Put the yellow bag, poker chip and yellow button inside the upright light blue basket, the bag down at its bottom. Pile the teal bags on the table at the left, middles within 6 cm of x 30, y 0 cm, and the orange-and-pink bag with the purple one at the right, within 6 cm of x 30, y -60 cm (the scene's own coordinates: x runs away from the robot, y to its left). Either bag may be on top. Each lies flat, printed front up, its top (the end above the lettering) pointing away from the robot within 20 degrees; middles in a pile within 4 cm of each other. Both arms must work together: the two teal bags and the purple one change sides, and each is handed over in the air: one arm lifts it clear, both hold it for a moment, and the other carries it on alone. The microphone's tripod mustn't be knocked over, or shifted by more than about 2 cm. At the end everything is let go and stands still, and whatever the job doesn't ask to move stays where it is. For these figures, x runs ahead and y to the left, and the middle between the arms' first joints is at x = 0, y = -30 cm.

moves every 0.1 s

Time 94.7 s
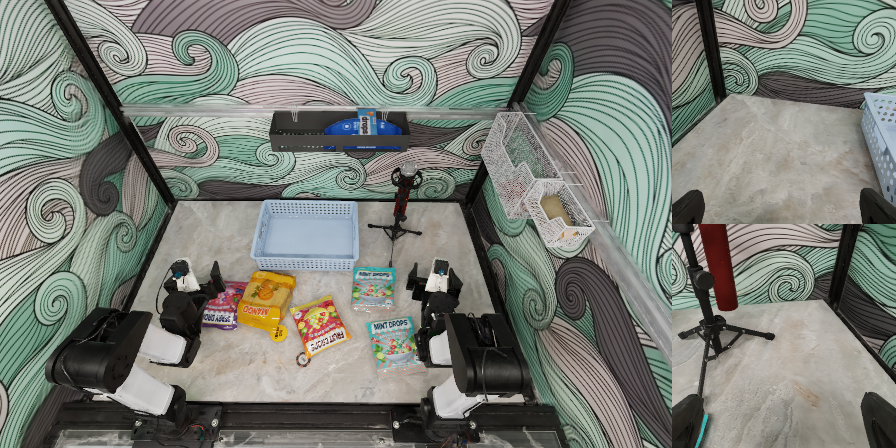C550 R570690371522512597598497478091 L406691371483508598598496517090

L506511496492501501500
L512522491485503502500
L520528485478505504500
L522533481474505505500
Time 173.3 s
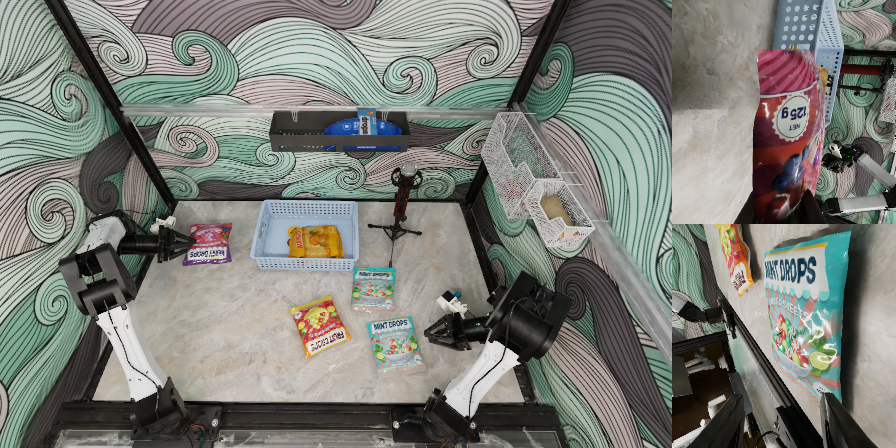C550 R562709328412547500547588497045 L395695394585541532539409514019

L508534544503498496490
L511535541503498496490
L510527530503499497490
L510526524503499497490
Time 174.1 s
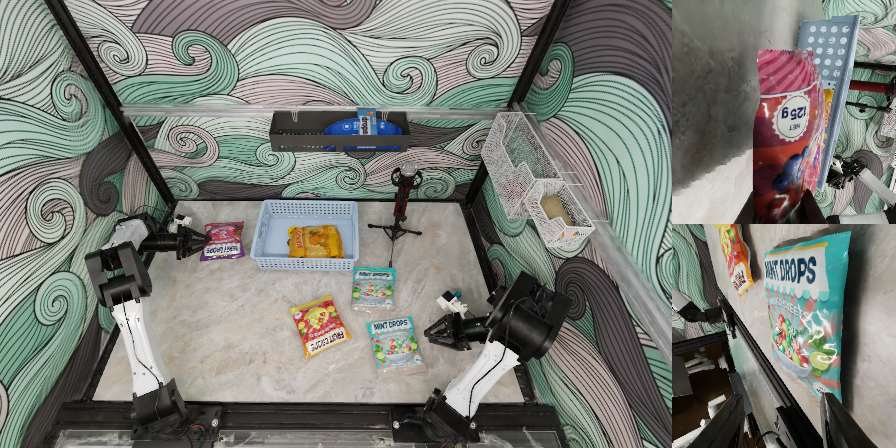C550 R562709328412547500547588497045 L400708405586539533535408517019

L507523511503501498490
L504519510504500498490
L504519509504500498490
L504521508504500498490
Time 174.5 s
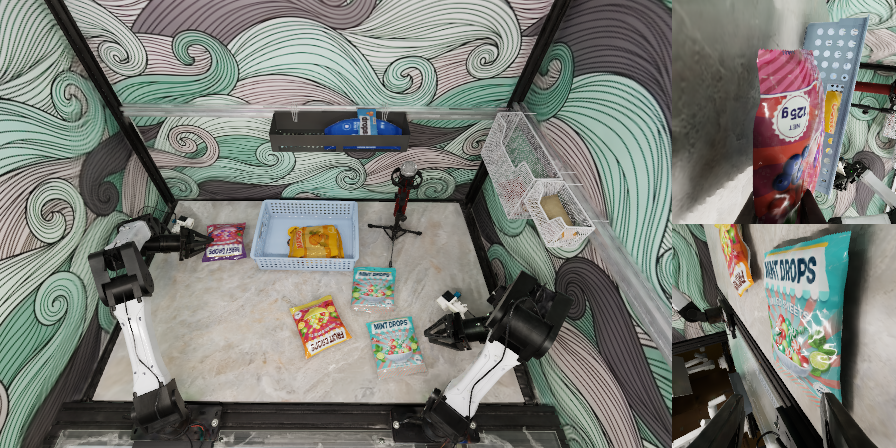C550 R562709328412547500547588497045 L400710406586539533535408516019

L504523506503501498490
L505523505503501498490
L505520505503501498490
L505515505504501498490
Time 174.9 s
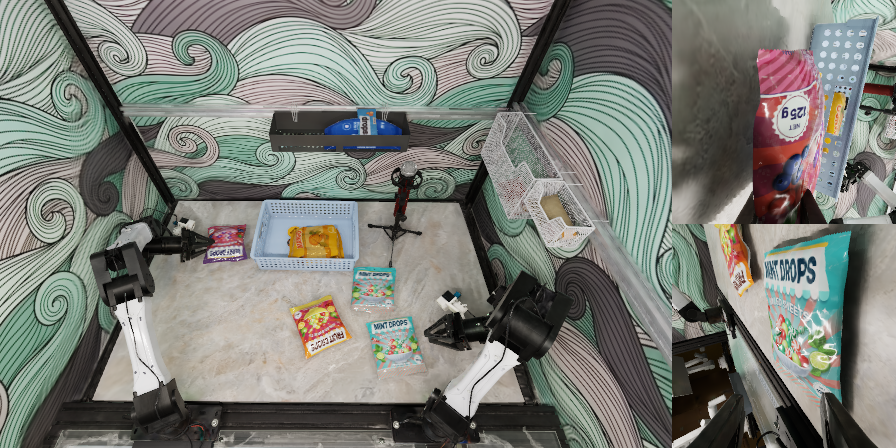C550 R562709328412547500547588497045 L400713406586539533535408516019

L505513505504501498490
L505513505503501498490
L505513505503501498490
L505513504503501499490
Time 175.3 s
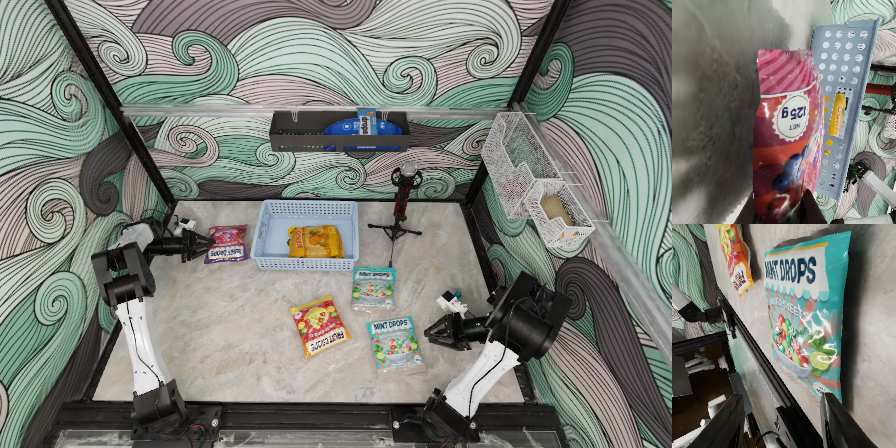C550 R562709328412547500547588497045 L401714406587537533534407515019

L503509503
L502503502
L499499502
hold
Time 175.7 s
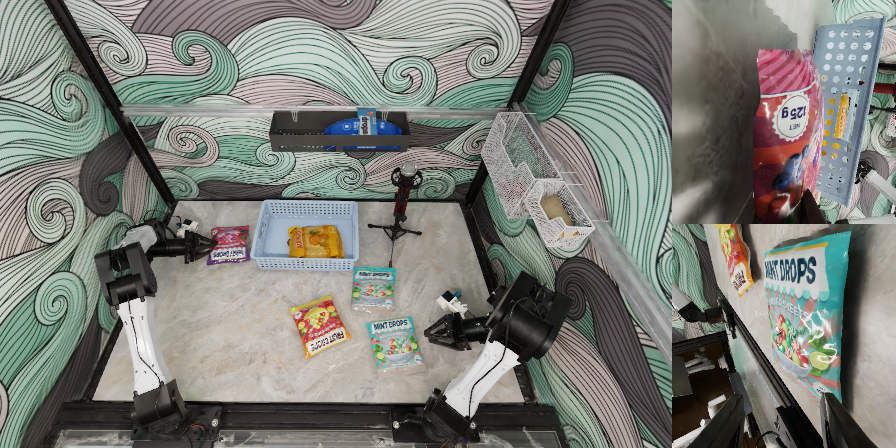C550 R562709328412547500547588497045 L402716407587536533534407513019

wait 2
R499509501 L499504500
R498517501 L500509500
R497524502 L499509500500500500528
R496527503 L499507499499500500528
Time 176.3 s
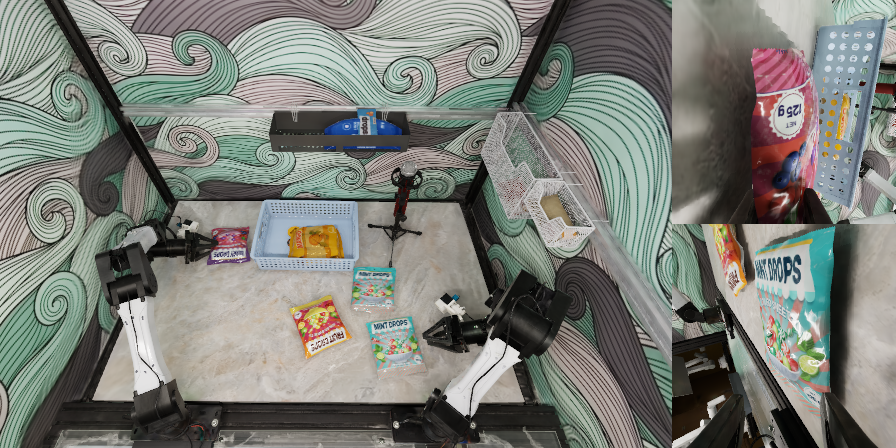C550 R561713327411546500546589497045 L402717407587536534533407512034

R495525504 L498504498499500500521
R494522505 L497504498
R493517505 L491505495
R492514505 L485507493
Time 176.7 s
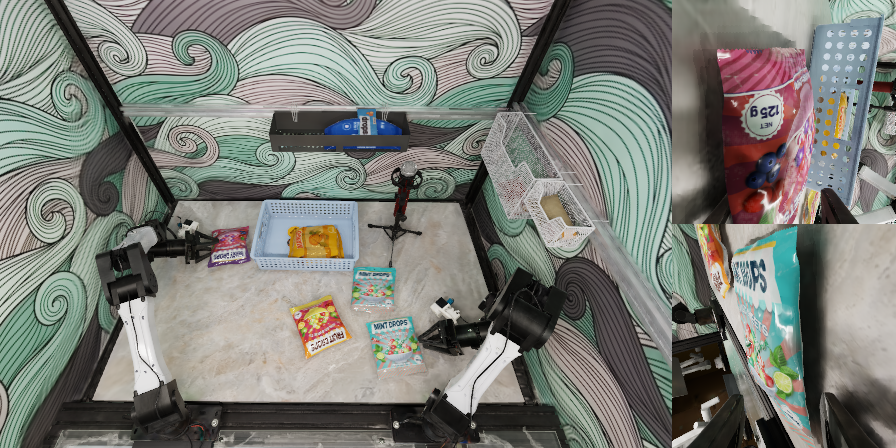C550 R559719327412547499547588497045 L402717407588534533533406511045

R489511505 L475504489
R488510504 L467501486
R484508504 L472488484499497503500
R482507505 L483477482500495505500
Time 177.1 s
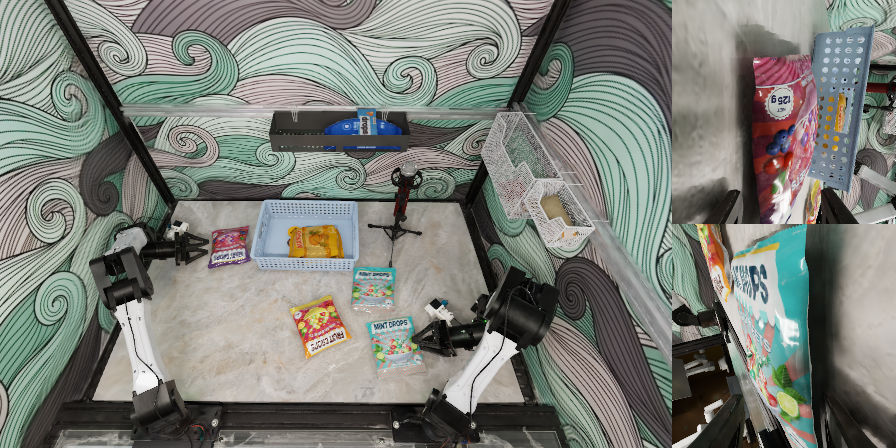C550 R555720327410544499544590495044 L394717405587534536531406512045

R482507505502500498500 L502471477499496504500
R484508507504500496500 L511458482503496506500
R491508507505500495500 L516456486506497507500
R496508507505500495500 L521464486505497506500
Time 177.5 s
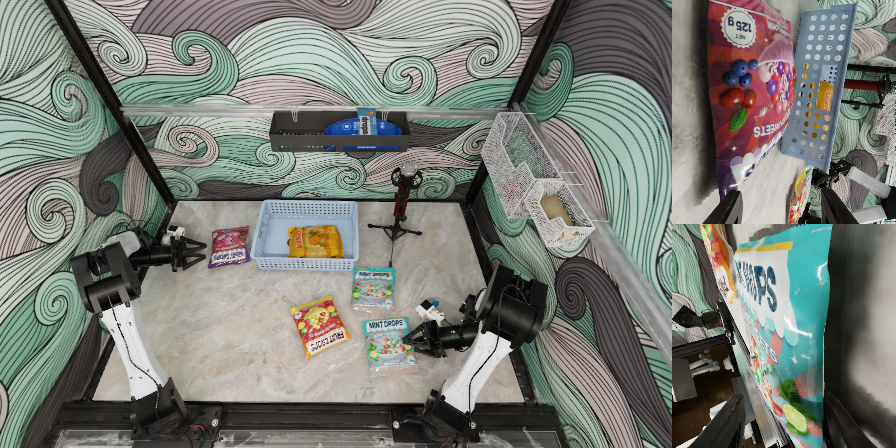C550 R549720327410543499543590494044 L398708396586534539531406514045

R505511507504500495460 L527474486504498504509
R510515507504500495460 L529480485502498503509
R509509505503500497478 L527482487502498503510
R508506505503499497488 L522482490503498503505
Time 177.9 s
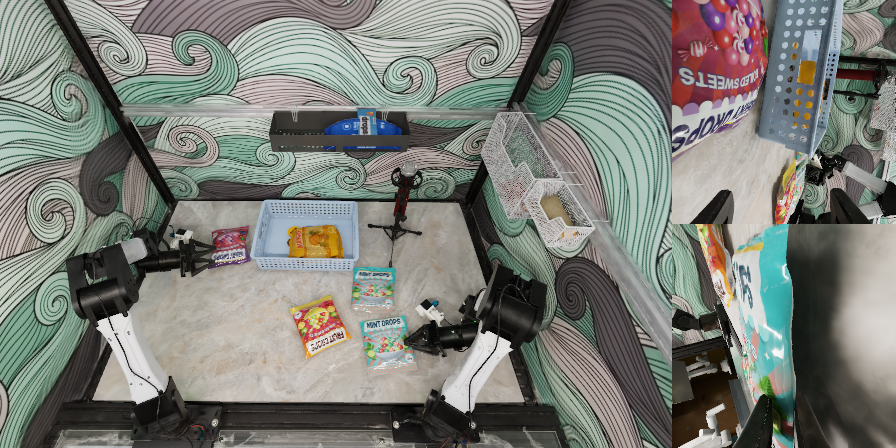C550 R549721327410544500544590495013 L409703388586533538529406514057

R507503504503499496488 L516483494504498504500
R507503504503499496488 L508486499503498504500
R507498504502499496490 L506489500503498504505
R507494504502499496490 L506490499502498503505
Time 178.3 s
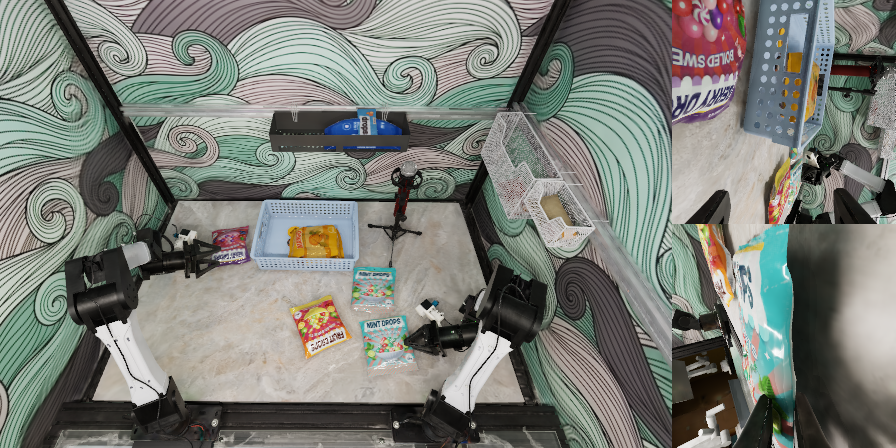C550 R549721327410544500544590496013 L413701386586532539529405513061

R507491504502499496490 L508491496501498503500
R507489504502499496490 L507489497502498503500
R505488503502500497490 L506489499503498504500
R504487502 L505490499503498504500
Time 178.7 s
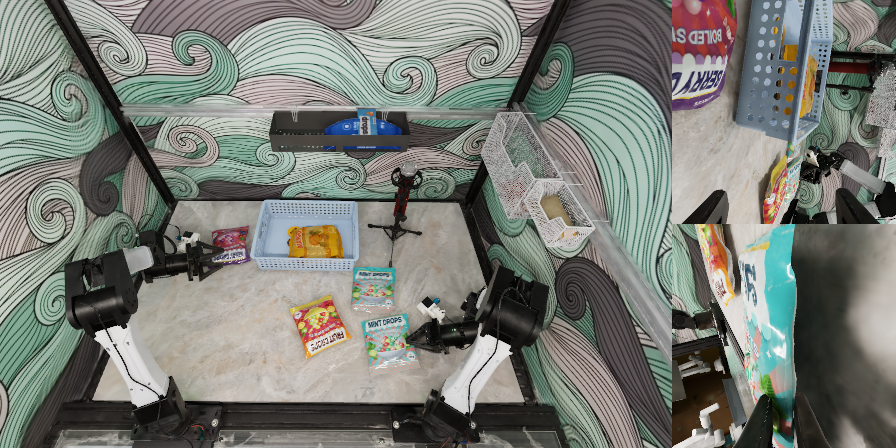C550 R550719328412547500547588499013 L417700384587531539528405514062

R503486502 L505490499502498504500
R502485501 L504491499502499504500
R502487501 L502492501502498504500
R502489501 L500493502502498504500
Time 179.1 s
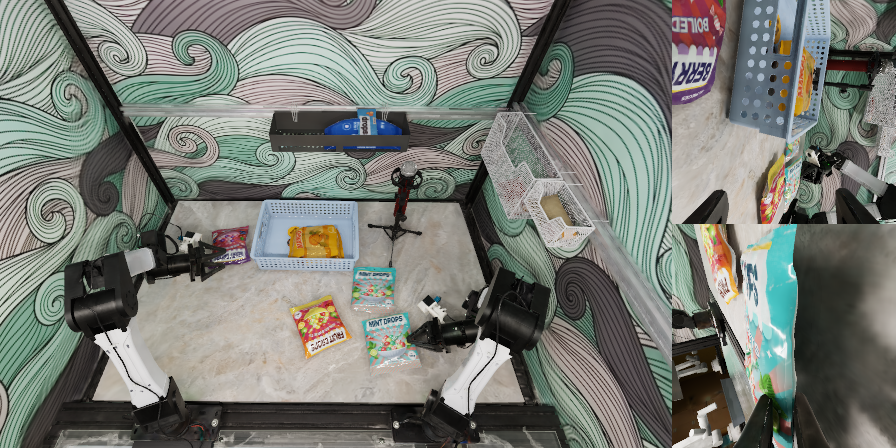C550 R551717328412548500548588499013 L418699383587531539528405513062

R502491502 L499494502502498504500
R501491502 L498493503502498504500
R501492502 L498493502502499504500
R501493502 L498494502502499504500
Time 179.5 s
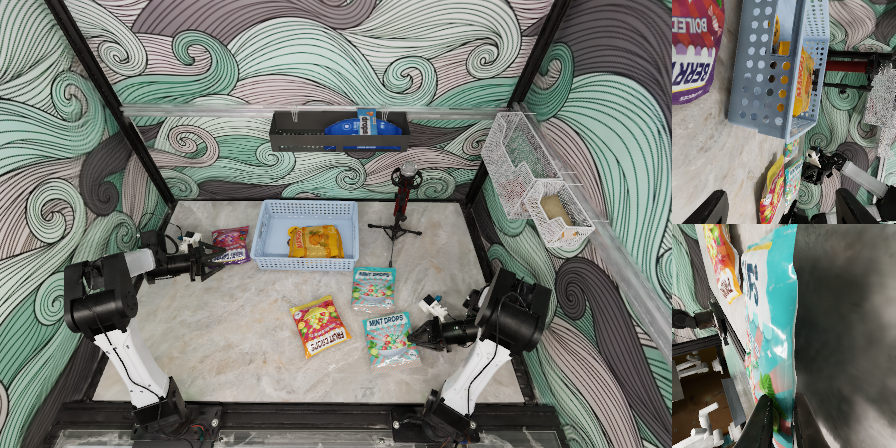C550 R551716328412548500548588499012 L418698383587530540528405513062

R501495501 L498495502501499504500
R500497501 L498498501500499504500
L498502501499499503500
L498503501
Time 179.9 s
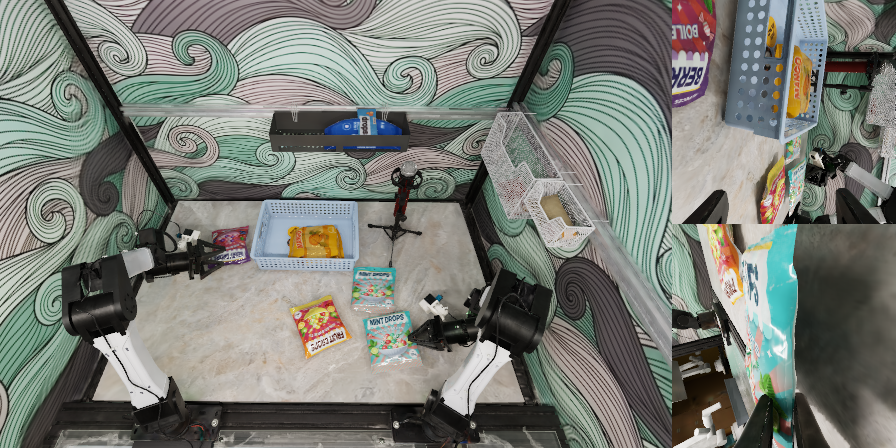C550 R551715328412547500547588498012 L418697383586532541530405511062

L499503501
hold
hold
hold
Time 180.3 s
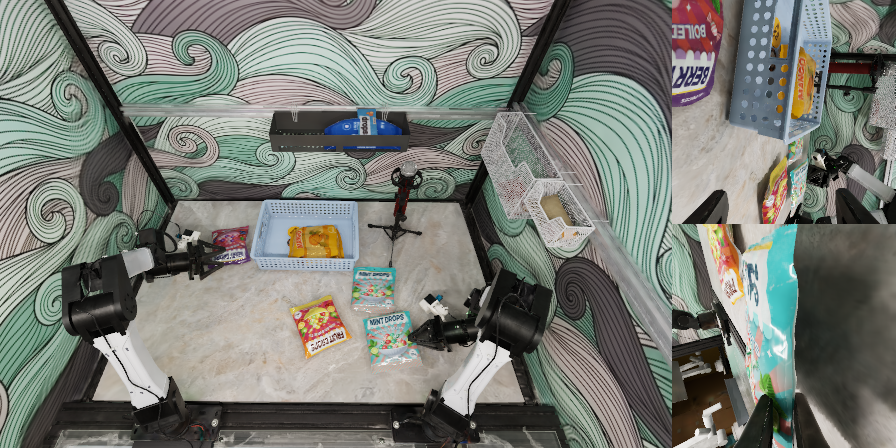C550 R551715328412547500547588498012 L418697383585533541531406513062

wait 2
R496490501499503502490 L509496497501500499500
R491480502498506503490 L518494492502500498500
R481472507498509503490 L526492485502500498500
R472469511497511504490 L528489483503500498500
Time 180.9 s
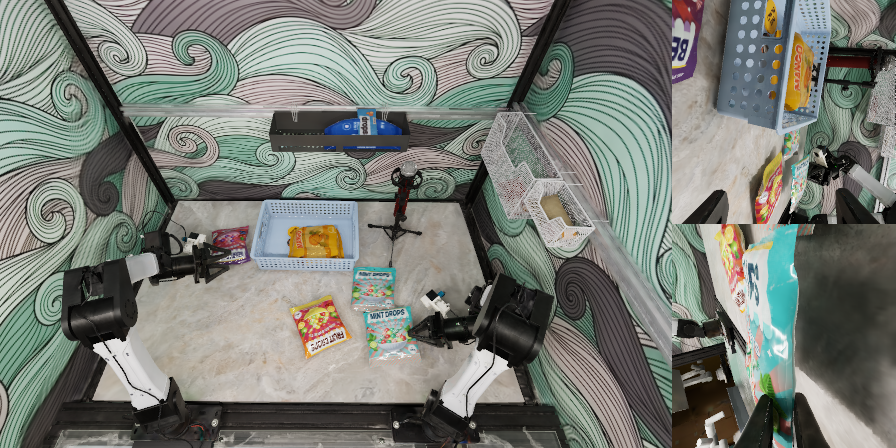C550 R549709330412548505548588497012 L424696379586532539529405514062

R464473515496511505490 L526488484504499498500
R463479521497511505490 L524490485504499498500
R465484526499511505490 L524491485503499498507
R466485531500511505490 L524491485503500498507
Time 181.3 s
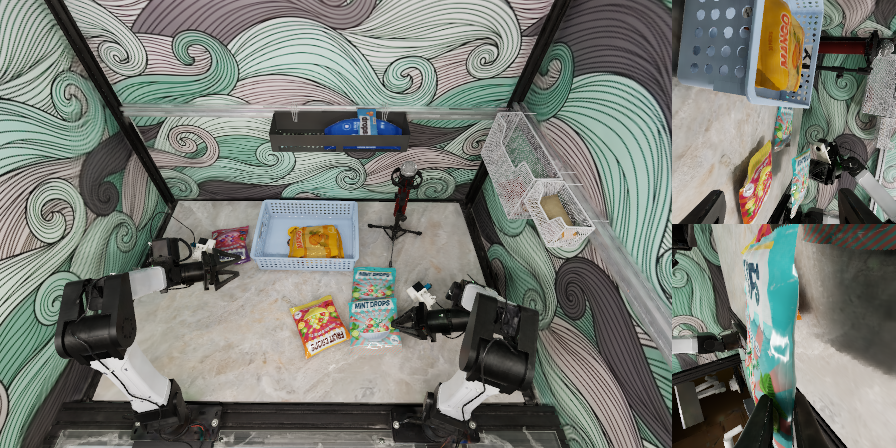C550 R537702333412547509546588491012 L433694372587530538527405513067

R467484533502511505490 L524491484504499498507
R467483536503510506490 L524491484504499498500
R467481537505510506490 L523491484504499498505
R466479539506510507490 L523490485504499498500
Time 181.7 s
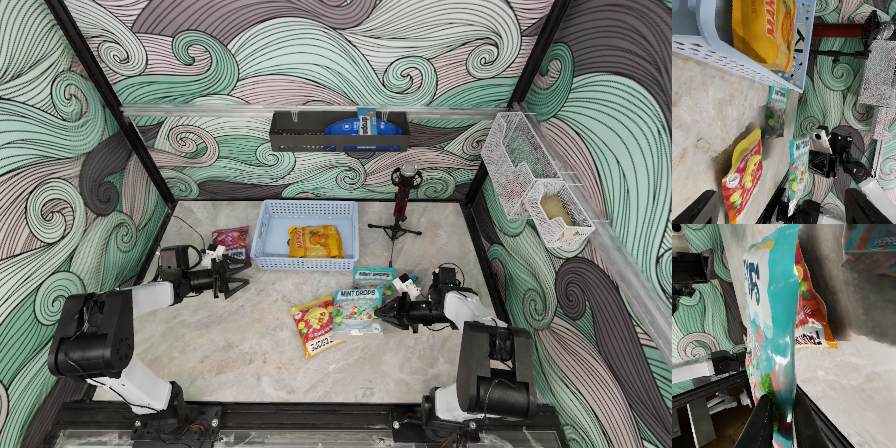C550 R526698339412546514544589486012 L442692365589528537525404512073

R465478538507510508490 L523490485504499498505
R464475539509510508490 L524491484504498498500
R463475540510510508490 L523491484504498498500
R463474540512511507490 L523491484504498497500
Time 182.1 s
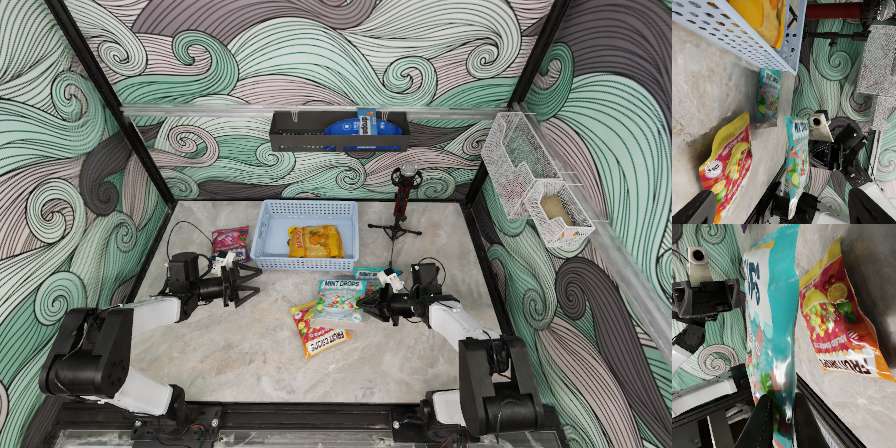C550 R514694344410541517538591482012 L451690358590526535523403512077

R475477535513510505490 L514492492504497498500
R477478534513511506490 L512493493504497498500
R478480532513511506490 L510494493504498498500
R474482529513509506490 L511496490504498498500
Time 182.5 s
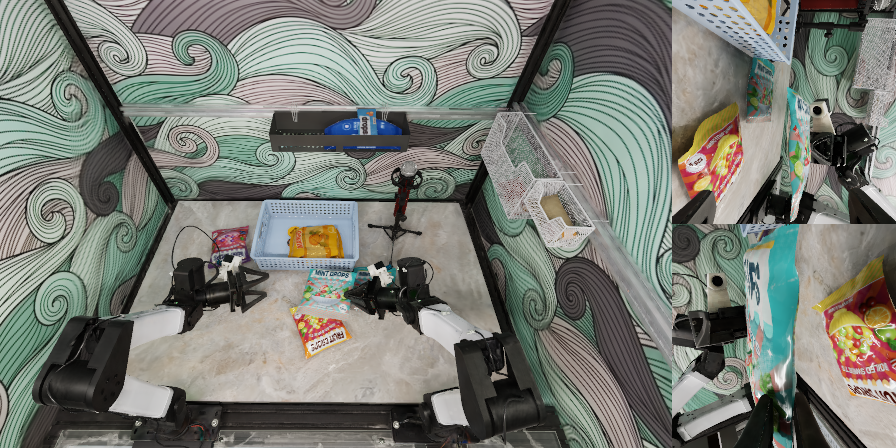C550 R506691348410538523534592480012 L456689354591524535521403511077

R481484525513507505490 L508496493504499499500
R485486523512507504490 L506496495504499499500
R487488520512506503490 L504496496504499499500
R485489517512504503490 L505498494503499499500
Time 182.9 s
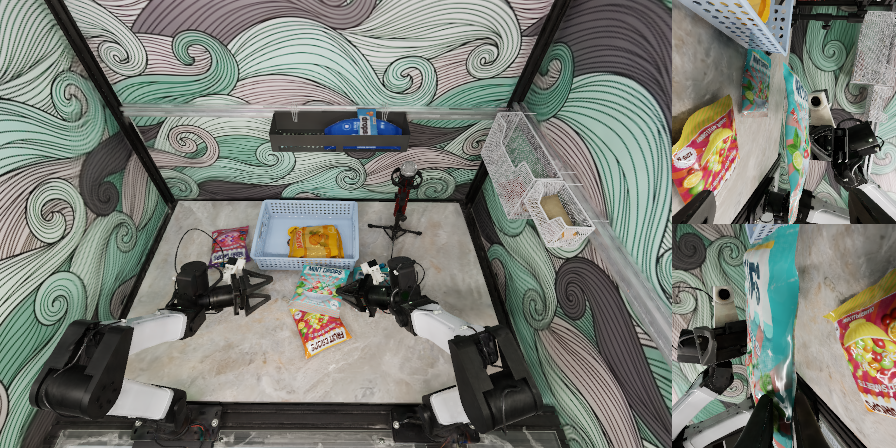C550 R502691350411537526532592479012 L459688352591523534521403511077

R486490516512503503490 L504499494503499499500
R487489517512503503490 L504499495503499499500
R488488517513503504490 L503498496504499499500
R487487517513503504490 L503498496504499500500
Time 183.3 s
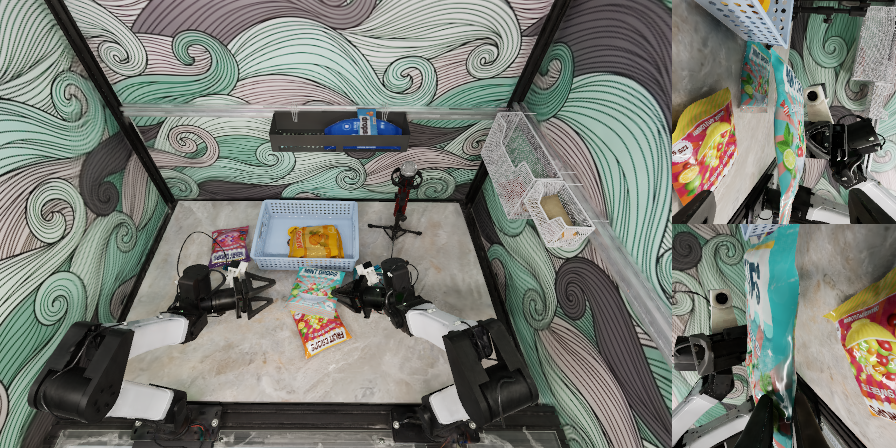C550 R499693350410537525532592477012 L461688350591523533520403511077

R487486517513503504490 L503497496504499500500
R490485516514503504490 L502497497504499500500
R493484517514504504490 L500499498503499499500
R495483517514504504490
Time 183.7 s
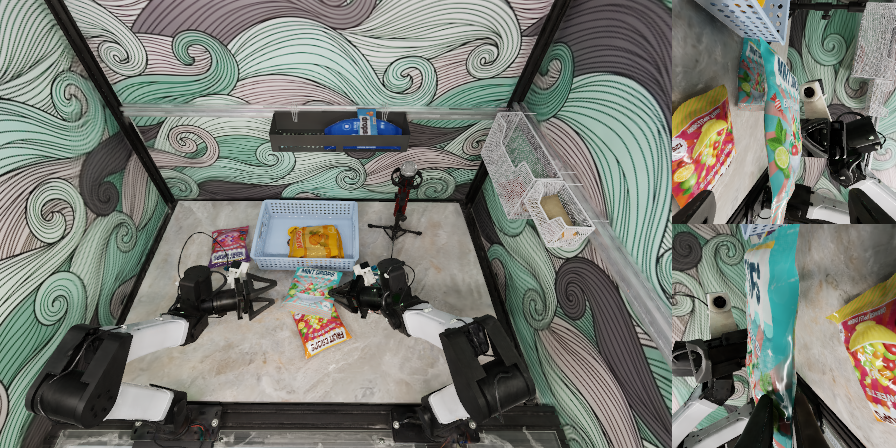C550 R497693350410537525531592477012 L462688349592522533520403510077

R495484516514503503490
R495485515514503503490
R495485514514502503490
R496485514513502504490
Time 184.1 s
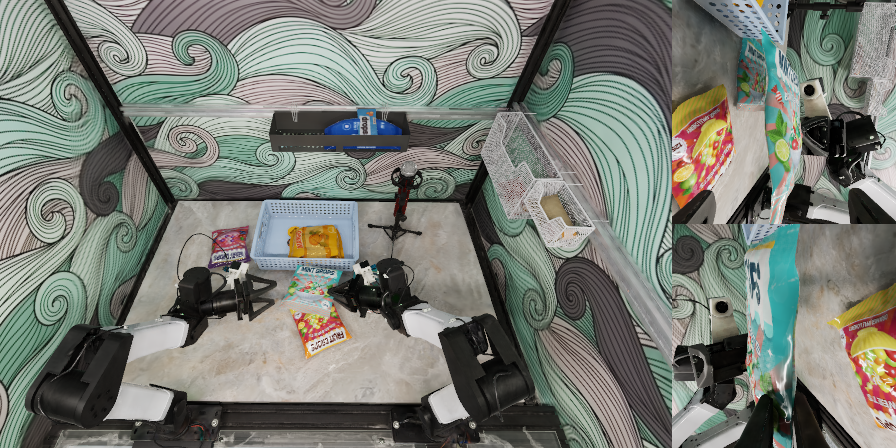C550 R497693351411537527531592478012 L462688348592522534520402509077

R497485512512502504490
R497485510511501504490
R497486507509500503490
R497489504507500503490
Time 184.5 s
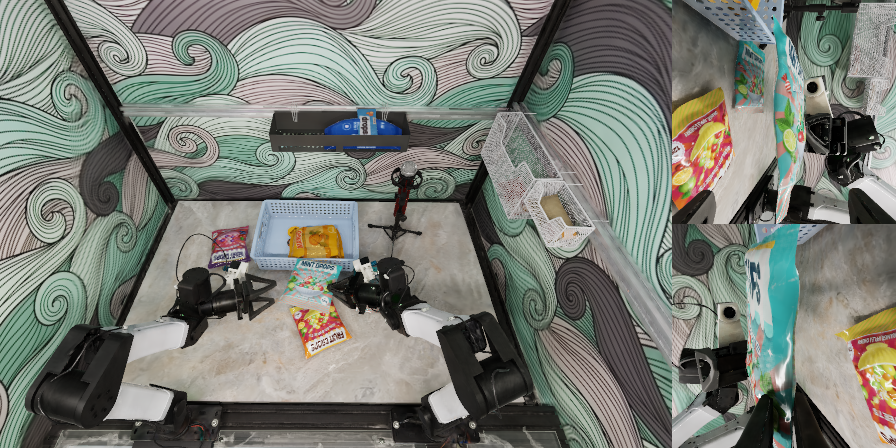C550 R496691354411533531529594484012 L462687349592521535519402507077

R498492503505500502490 L500502500
R499495502503500501490 L500502500
R500497501 L500502500
L500502500
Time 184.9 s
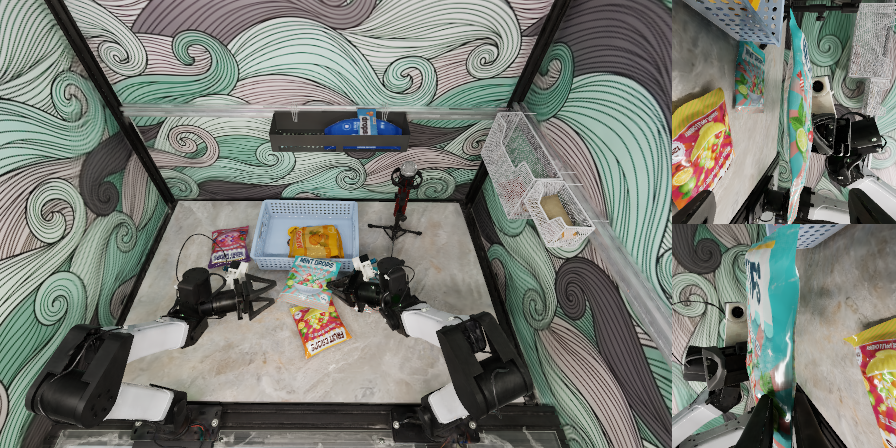C550 R496689354410531532528595487012 L462687349592521535519402507077

L500502500
hold
hold
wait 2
L509500508499500500500
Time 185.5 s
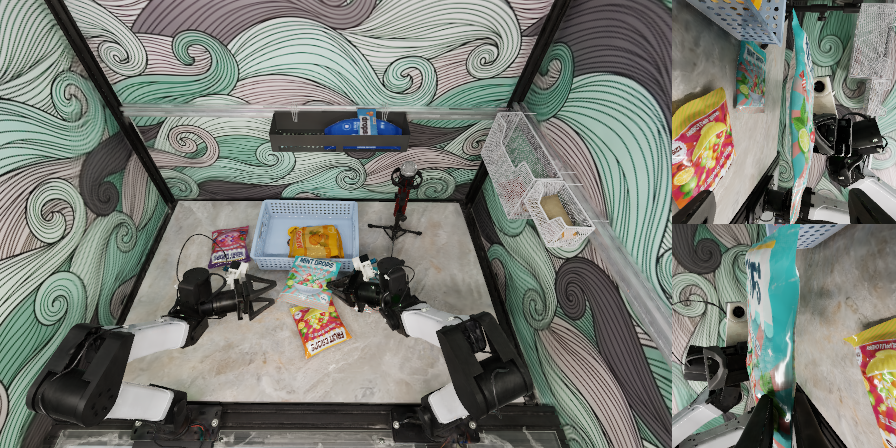C550 R496689354410531532528595487012 L462688349591521534519402508077

L516499514498500500500
L520497519498499499500
L520491519
L517491516502499498500
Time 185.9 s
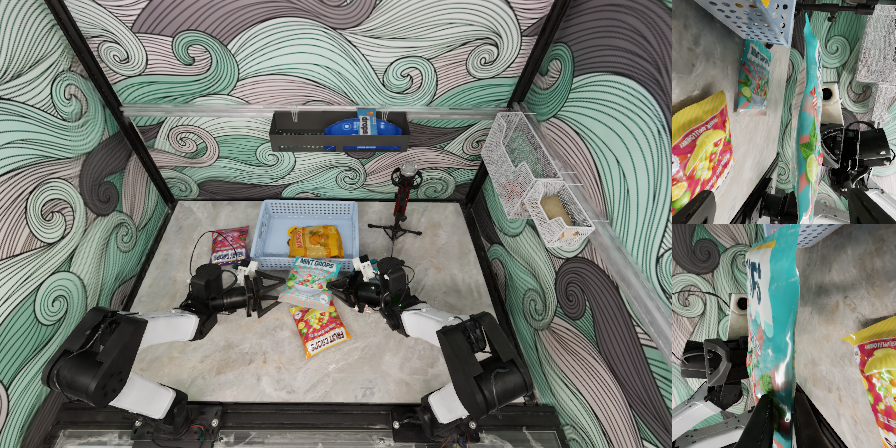C550 R496690354410531531529595486012 L467690352592523533520403513077

L515491513
R500498501 L512492512
R500498501 L511491511503500499500
R500498501 L508491509503500499500
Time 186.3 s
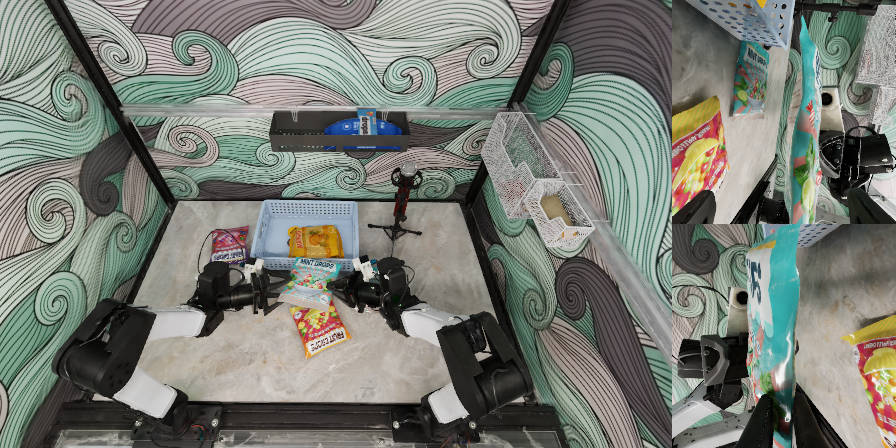C550 R496690354410532531529595486012 L471690354592523532520403513077

R500498501 L508491507503500499484
R500498501 L509493506503500499484
R500498501 L511493505502501499491
R500498501 L509493506
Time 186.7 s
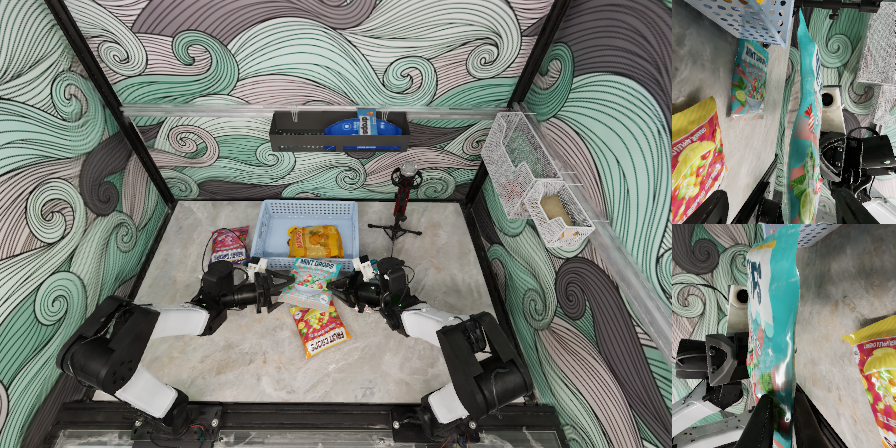C550 R496690354410532531529595486012 L473690354592523531520403513062

R500498501 L506491506503500499460
R500498501 L504492506503500499460
R500498501 L503493505503500499460
R499497501 L503495504502500499476
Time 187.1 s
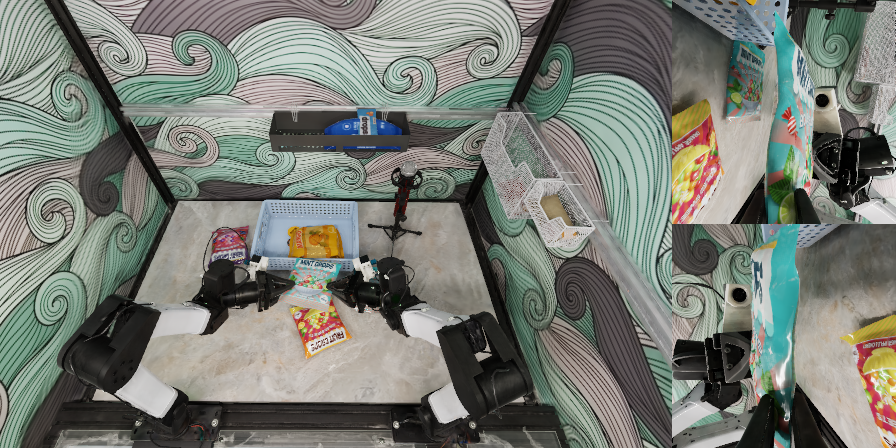C550 R496690354411532531529595486011 L474689355592523532520403512013

R499497500 L502496504501500499486
R499497500 L502495503501500499487
R499497500 L502496503501500500487
R499497500 L502496502
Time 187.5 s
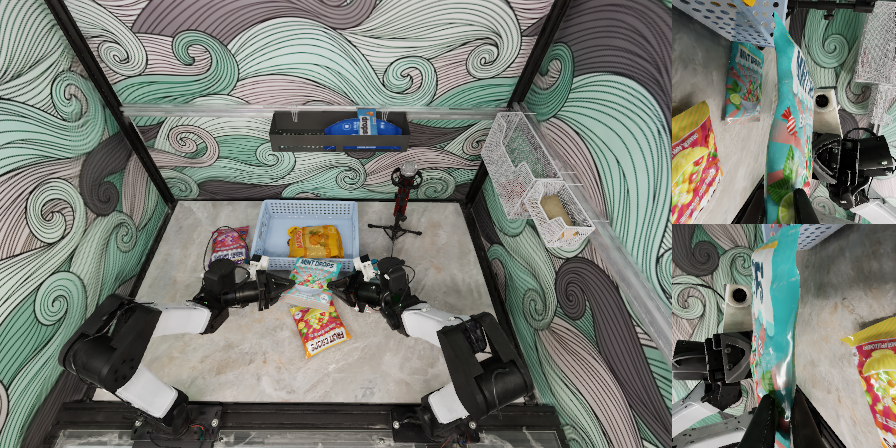C550 R496690355411532532529595486010 L474689355592522532519403512013

R498498499 L501496502
R498499498 L501497500
R498500498 L501498500
R498500498
R498500498
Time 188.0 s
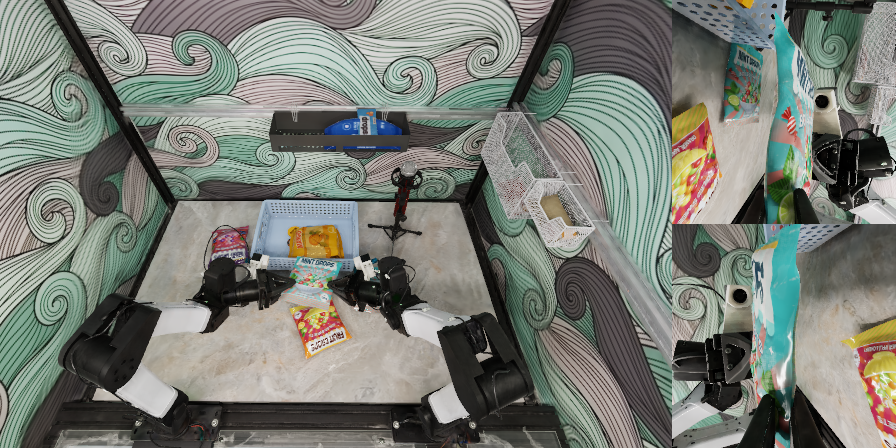C550 R496689355411532533529595486010 L474689356592522532519403512013

R498500498
R498500497
R498500498
R498500497
R498500497
R498500498
R498500498
R499500497500498501537
R499500497500498501537 L499499499
R506502496499499500527 L494500496500501501490
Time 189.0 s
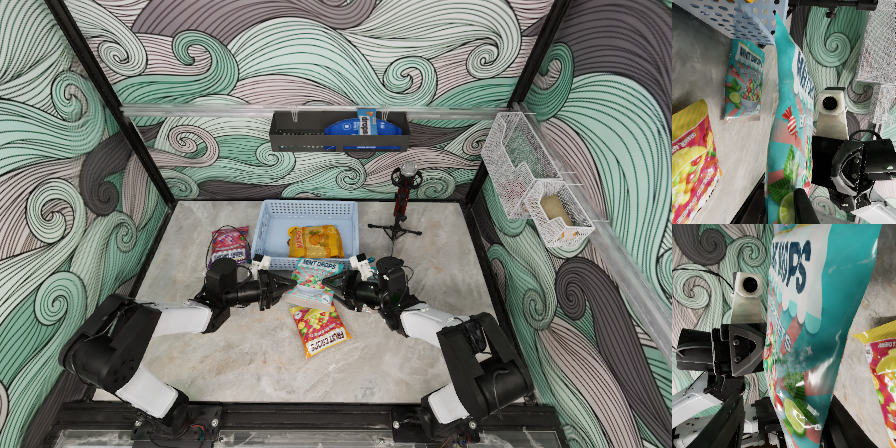C550 R494687353409528529527596491045 L475689355592523531520403513013

R518507500497503498500 L486499495501501501490
R528509498497504497500 L478499491501502503490
R537511495496505497500 L470502488500503504490
R538520490494503494500 L462506485499503505490
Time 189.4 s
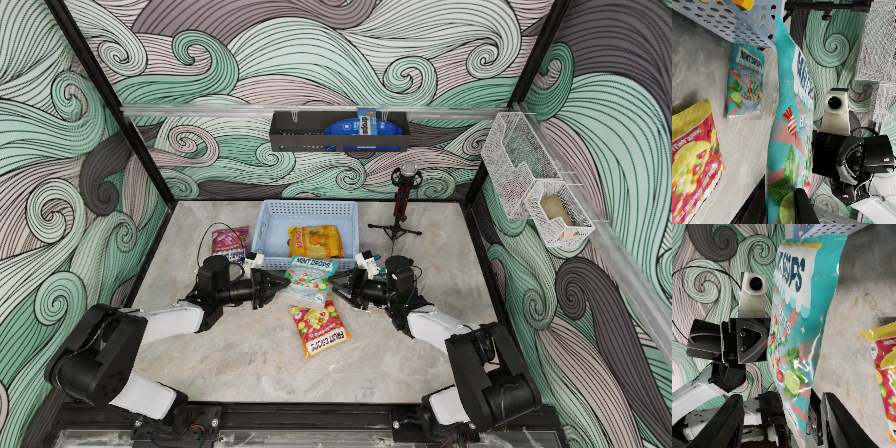C550 R499683352408525530524597495045 L470686354592525532523403510013

R534528486491499492500 L458508483498503505490
R533532486490497491500 L456511482498503505490
R535534486489496491500 L456512481498503504490
R537529492490497492500 L458514479497503503490
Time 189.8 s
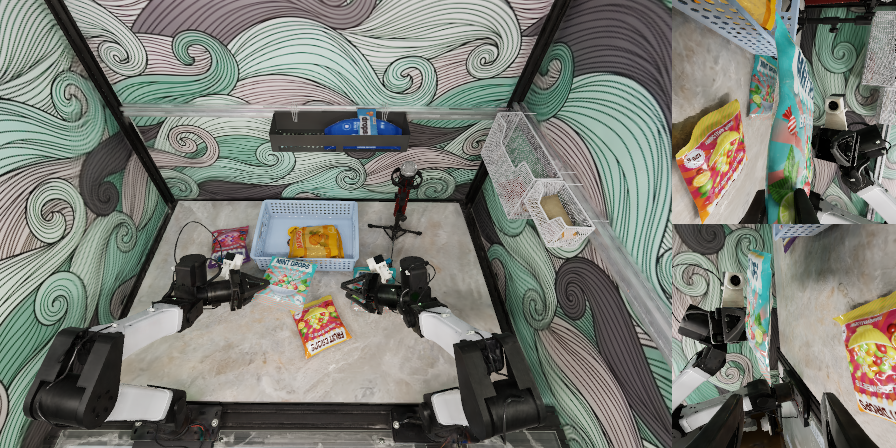C550 R508687350408530526529595494045 L455687353589530535528405510013

R536523497492497493500 L459514479497503502490
R535522500493498493500 L460513479498502502490
R535527499491498494500 L461511480499502501490
R534530497489499494500 L462508482501501500490
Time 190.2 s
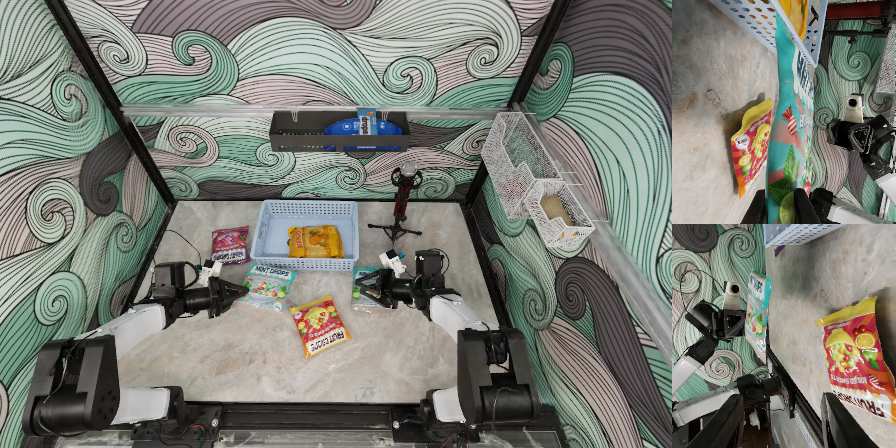C550 R517688354409533524533594498045 L441692351585536538533407514013

R534528497489499495500 L463507483501501500490
R533526497490499496500 L464509483500501499490
R533525497490499496500 L465511484499500498490
R533525495489498497500 L466513484499500496490
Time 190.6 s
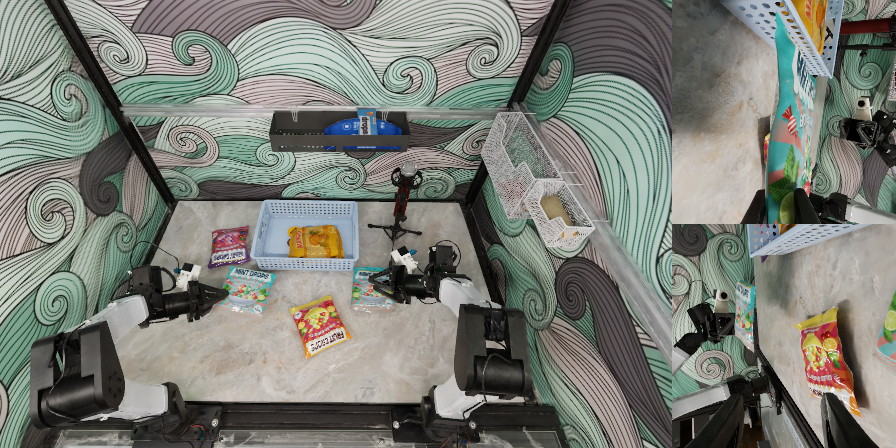C550 R527691358410536524537593499045 L427695350581541542539409514013

R532524494489498497500 L468512484499499495490
R531523493488498498500 L468511487499498494490
R530522491488497499500 L469509489500497493490
R530522490487497500500 L469510493500497493490
